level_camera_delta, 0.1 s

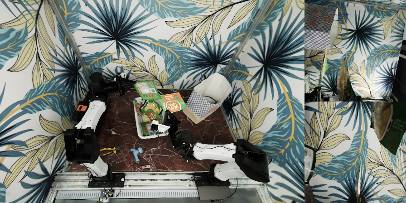R 95 582 392, -25 -17 95, 22 -97 -12, 3. L -88 482 511, 97 -3 25, -6 -99 11, 4. Camera 880, 2 78 62, 100 -2 0

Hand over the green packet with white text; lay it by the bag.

R533474513499512510497 L490504494499502500496
